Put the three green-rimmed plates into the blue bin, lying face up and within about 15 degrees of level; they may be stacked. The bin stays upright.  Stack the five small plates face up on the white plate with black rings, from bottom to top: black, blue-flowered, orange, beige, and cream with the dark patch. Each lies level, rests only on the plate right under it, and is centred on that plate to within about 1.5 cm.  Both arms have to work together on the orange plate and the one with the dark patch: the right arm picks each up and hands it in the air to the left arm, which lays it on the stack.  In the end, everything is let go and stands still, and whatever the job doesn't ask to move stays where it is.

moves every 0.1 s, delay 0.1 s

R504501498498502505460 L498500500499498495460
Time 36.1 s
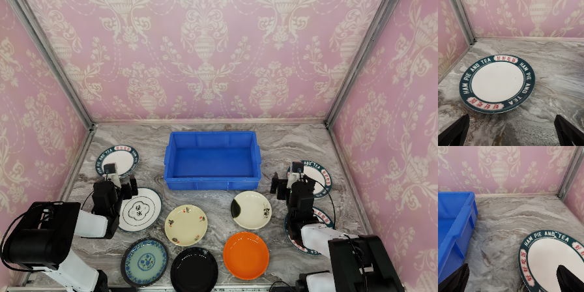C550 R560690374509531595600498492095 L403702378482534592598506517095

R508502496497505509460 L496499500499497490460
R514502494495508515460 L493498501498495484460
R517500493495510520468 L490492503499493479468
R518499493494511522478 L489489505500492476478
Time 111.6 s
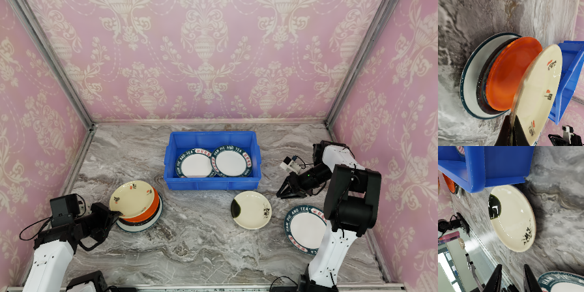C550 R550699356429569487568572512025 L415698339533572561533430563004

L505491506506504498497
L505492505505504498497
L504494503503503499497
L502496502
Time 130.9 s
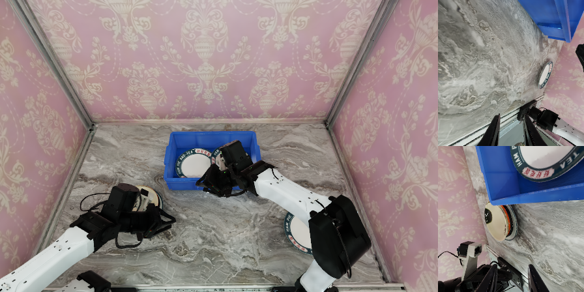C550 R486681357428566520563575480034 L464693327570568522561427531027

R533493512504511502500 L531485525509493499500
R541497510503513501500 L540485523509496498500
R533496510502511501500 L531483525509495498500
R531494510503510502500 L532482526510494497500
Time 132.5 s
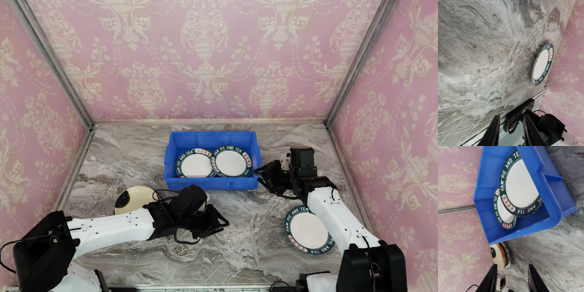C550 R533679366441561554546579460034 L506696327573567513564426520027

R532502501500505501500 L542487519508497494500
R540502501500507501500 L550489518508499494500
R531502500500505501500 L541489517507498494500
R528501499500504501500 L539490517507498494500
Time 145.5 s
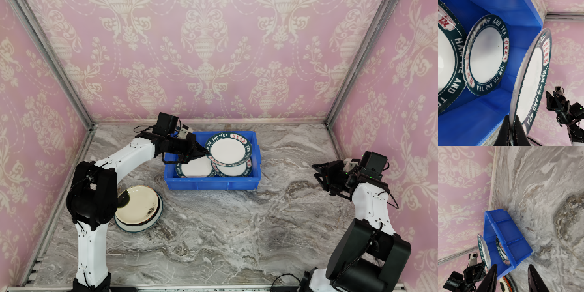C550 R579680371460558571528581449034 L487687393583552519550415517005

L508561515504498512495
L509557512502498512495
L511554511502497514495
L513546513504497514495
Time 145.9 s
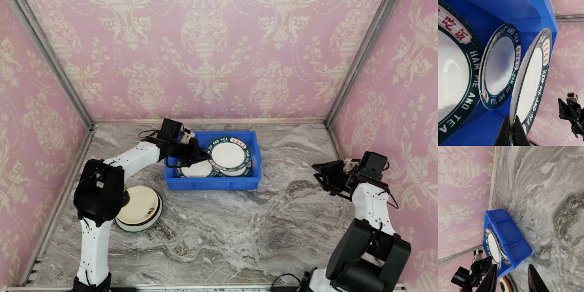C550 R579680371460558571528581449034 L489698395579558519556419516005

L510538514505496512495
L506537511503497511495
L500534507501497508495
L497531507500497506495
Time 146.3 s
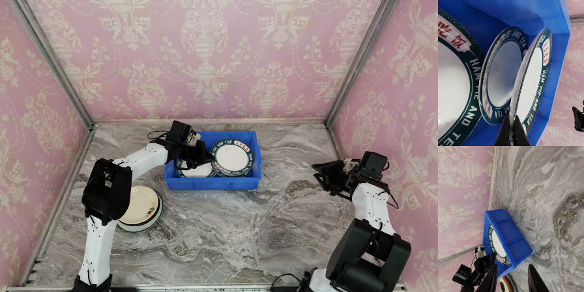C550 R579680371460558571528581449034 L493701397574563524562422512005

L499527506499497505514
L501525505498498505509
L499522503498498504516
L497521501497498505507
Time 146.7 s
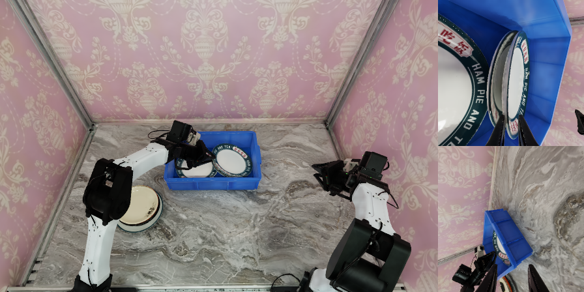C550 R579680371460558571528581449034 L493700398574562525562422510020

L488522496496498505510
L481518493496498505506
L477507491496498505500
L474494489496498505500
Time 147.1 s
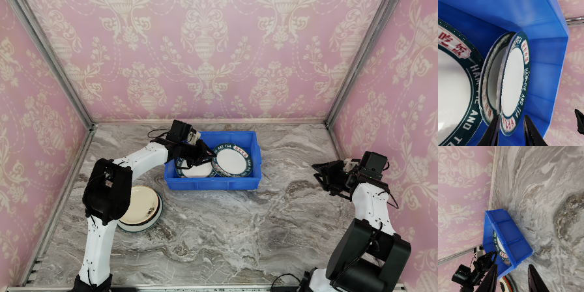C550 R579680371460558571528581449034 L491698397573563526563423510028

L474476489496498504500
L475467488495498504500
L478463488493499505500
L480459490493499505500
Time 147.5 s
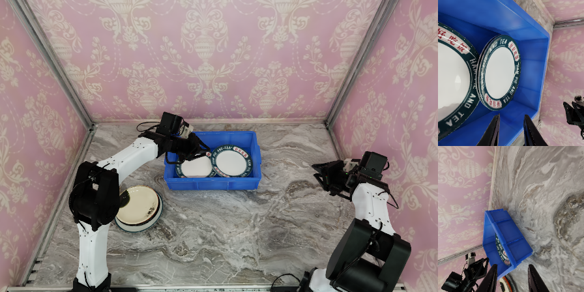C550 R579680371460558571528581449034 L486680396574561528562422508028

L480466489493499505500
L479476486491499505500
L483498487490498506500
L488514491490498506500
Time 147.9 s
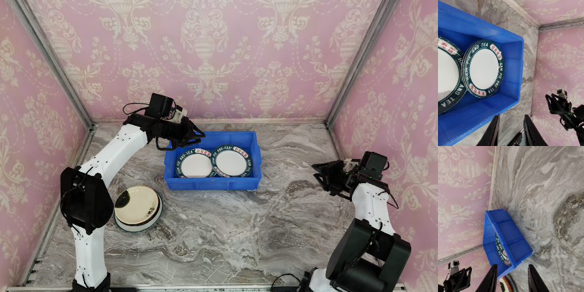C550 R579680371460558571528581449034 L482665395574561528562422506028

L491525493490498506500
L493525496491498505500
L494523498493498505500
L494522500494498504500
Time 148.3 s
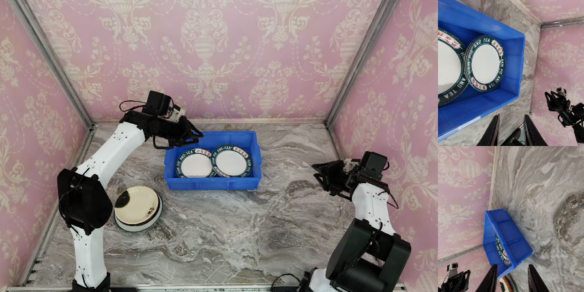C550 R579680371460558571528581449034 L482666393573563526563423509028

L495521501494498504500
L496519502495498504500
L496518502496499503500
L498515503497499503500
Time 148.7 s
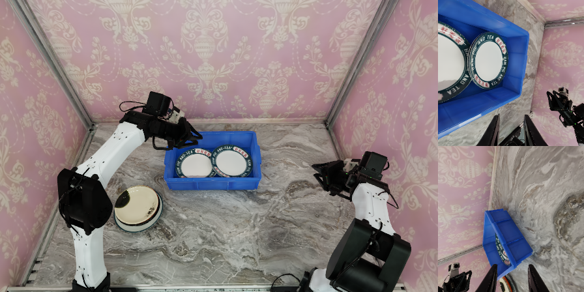C550 R579680371460558571528581449034 L481668393572565525564424512028

L498511503
L499507502
hold
L500498501
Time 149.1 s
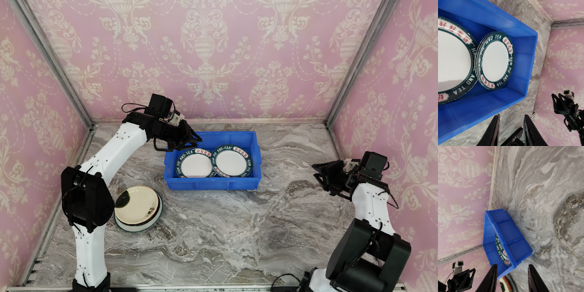C550 R579680371460558571528581449034 L480671393570567524566426514028

L501497501
L501497500
L501498500
L501498500
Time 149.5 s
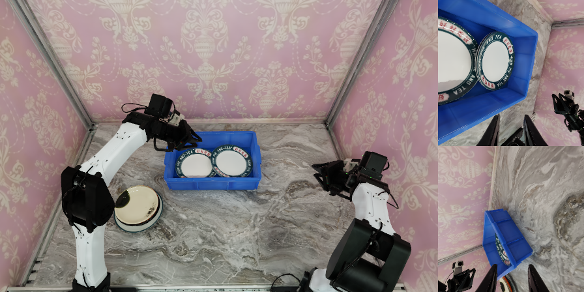C550 R579680371460558571528581449034 L480671393570567524566426514028

L501498500
L501498501
L501498500
L501498501
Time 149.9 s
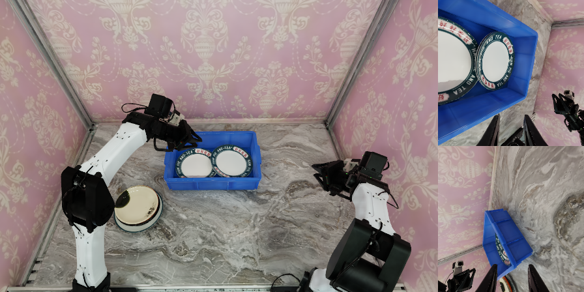C550 R579680371460558571528581449034 L480671393571567524566426514028

L501498500
hold
hold
hold
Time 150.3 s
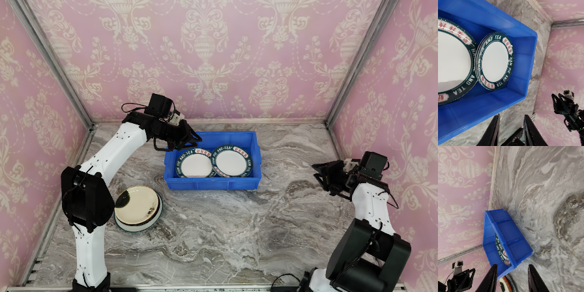C550 R579680371460558571528581449034 L480671393571567524566426514028

done
